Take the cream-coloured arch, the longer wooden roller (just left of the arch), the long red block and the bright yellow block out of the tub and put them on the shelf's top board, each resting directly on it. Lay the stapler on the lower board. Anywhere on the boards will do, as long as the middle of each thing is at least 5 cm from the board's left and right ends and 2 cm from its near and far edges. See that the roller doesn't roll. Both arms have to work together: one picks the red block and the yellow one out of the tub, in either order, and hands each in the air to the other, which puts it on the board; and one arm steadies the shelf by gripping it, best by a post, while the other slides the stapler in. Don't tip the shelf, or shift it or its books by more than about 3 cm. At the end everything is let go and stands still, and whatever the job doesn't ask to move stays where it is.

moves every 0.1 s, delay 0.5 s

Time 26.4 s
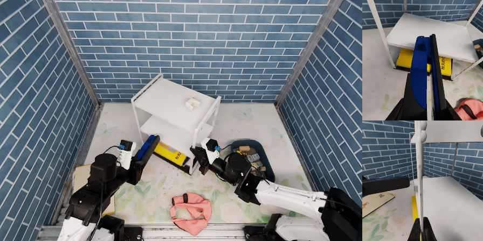C549 R514661351423506564564500577004 L467664341540550577591485462046

L519480539509499497490
L517482536508499497490
L516486531507499497490
L515490530506499498490
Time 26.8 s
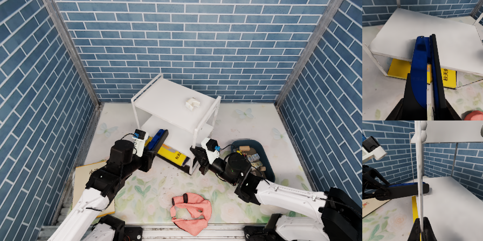C549 R514661351423506564564500577004 L474671354540555573591485462046

L513493526505499498490
L511495522504499499490
L506500515502499500490
L504504510500499500490
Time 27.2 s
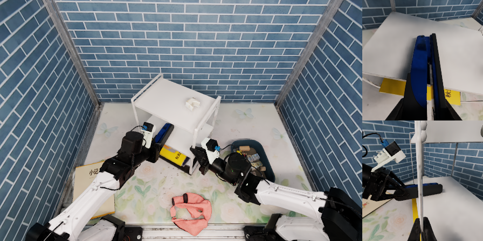C549 R514661351423506564564500577004 L480673365540554574591485461046

L502504506
L501504504
L501504503
L500504502
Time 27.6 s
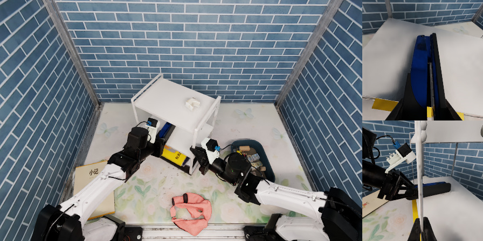C549 R514661351423506564564500577004 L483674371541552575591485461046

L500504502499499502540
L500504502499499502540
L500504501498499502540
L500505498497500501510
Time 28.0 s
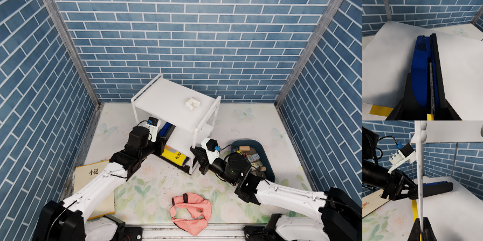C549 R514661351423506564564500577004 L484674372541551576591485461046

L498506497497500501505
L498507497497500501500
L498507497497500501500
L498506497
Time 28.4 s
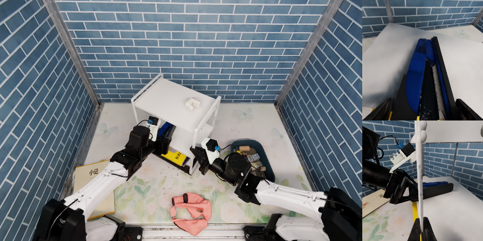C549 R514661351423506564564500577004 L484673374541550577591485462085

L498504498
L499503498
R500501499500500499540 L499506496498501501500
R500501499500500499540 L499509494496501502500
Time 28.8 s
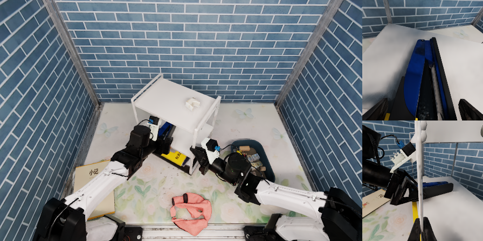C549 R514661351423506564564500577004 L485673374541550576591485461092

R502505501497501499537 L493507484496501502500
R505509504495502499514 L487505474495501502500
R511518491494498494507 L487506457496507505500
R517526477493494489500 L490508445498514507500
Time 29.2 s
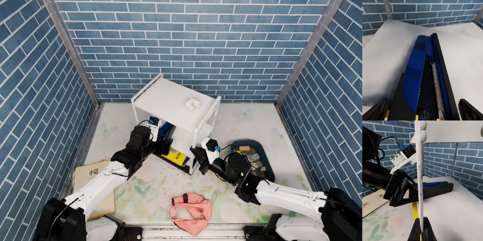C549 R513661350423506563563499577011 L484675373540552575591485462092

R527536471494487481505 L494521442498524512490
R532539472495483476505 L497533443496531516490
R540549488493482471509 L500547442494536519482
R547560500489483467507 L502553437493539519487
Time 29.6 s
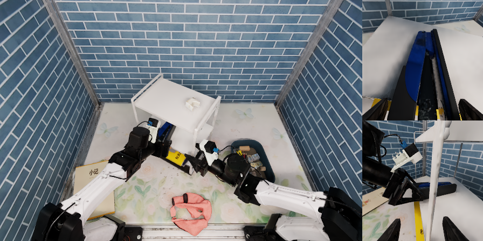C549 R512662349421507561561497579055 L483674369540554574591485461092

R551557501486483469511 L503553435494540518481
R549542496486481474507 L502549438495539517487
R549531495486482477510 L504544442495539517491
R551528498485484478507 L507541444495539517500
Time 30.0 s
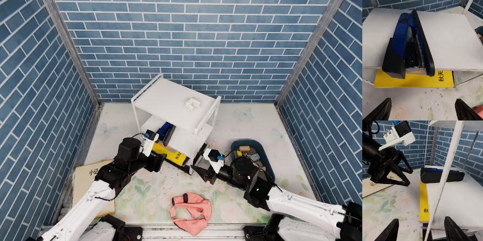C549 R520669341417520551550488586061 L480676354548558566583494444079

R553528496485485476505 L511538445494540516500
R555527492485485474500 L512537446492541516500
R557523489485482471500 L511533450492537515500
R561520489484481469500 L509528454492534514500
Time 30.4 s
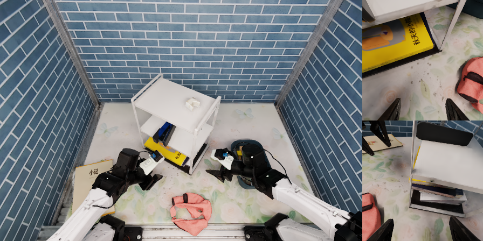C549 R537684347422549539535482592074 L480690337555571543559503419057

R567514498484481469500 L507518464494527509500
R571510504484483471500 L504511474496520506500
R561509512487488477500 L502505485498512504500
R549512514489493483500 L501501491499507502500
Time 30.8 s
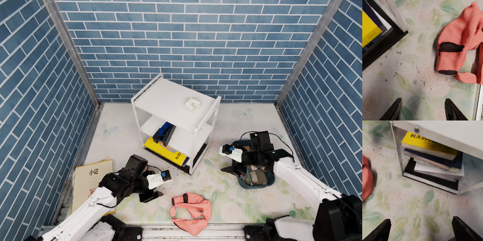C549 R553691353434570525519483597080 L485700323554582518524506403056

R527519494487495490500 L499499495499504501500
R511525478485497494500 L498500496
R504517472486500497500 L498500496
R504510475488502498500 L498500496
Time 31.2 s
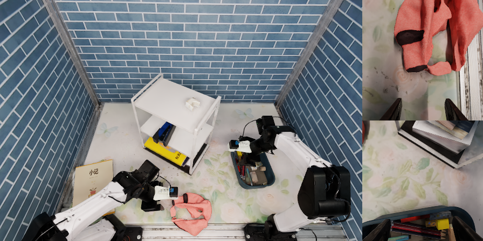C549 R572694362453588512499486599080 L487707313547588498497499400056

R504504482491503498500 L499500496
R504502483491503499500 L499500497
R504502483491503499500 L500500498
R504502484491503499500
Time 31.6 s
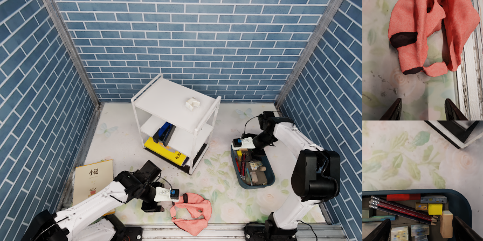C549 R579700366462593504490491599080 L488707312546589497493500400056

R503502485492503499500
R503501487493503499500
R502501490494503500500
R501500494497502500500
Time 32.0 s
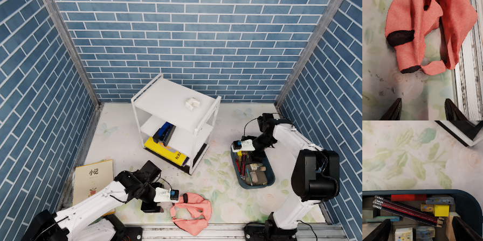C549 R579701365463593502489493599080 L487707311545589495492499400056

R500500498
hold
hold
hold
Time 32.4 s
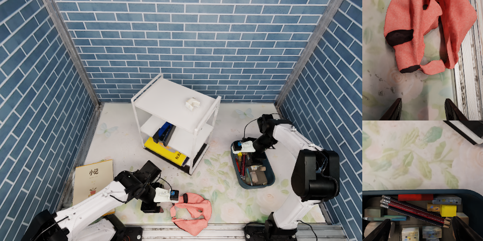C549 R580702362464593498490498599080 L487707311545589495492499400056

hold
hold
hold
hold
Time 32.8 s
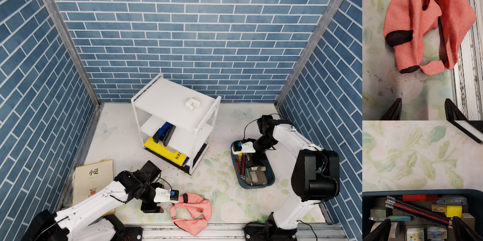C549 R580702360464593496491501600080 L487707311545589495492498400056

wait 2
R496507504502501500500 L508507508504499497500
R491515507504501500500 L517514515507498494500
R488521504503501500500 L514526510504497496500
R486521501502500500500 L507537500500497500500
R489517502 L505531497498497502500
R492514504 L507523497499497502500
R494512503501500501500 L511512501501497501500
R493513501 L511508502502497501500
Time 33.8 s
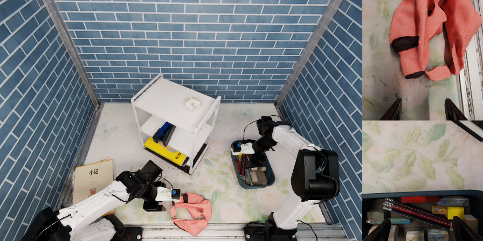C549 R579705360464593497492501600080 L490709313548587497492502400056

R494511499 L510507502501497502500
R495507500 L510506503501497502500
R496503502500499500493 L510505502501498502500
R496502503500499500493 L510505501501499503500
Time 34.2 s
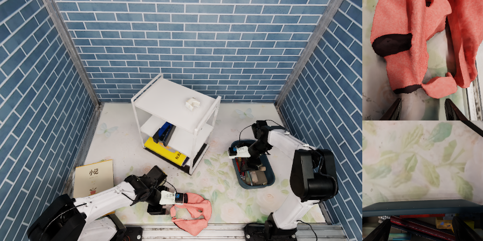C549 R576710359464593497492500600080 L493717311548588494491498400056

R497503502499500501486 L505505501501498503500
R497502502500500501486 L500505501501498503500
R498501503500500501486 L496505502501497503500
R498500503501500500486 L495505502501497503500
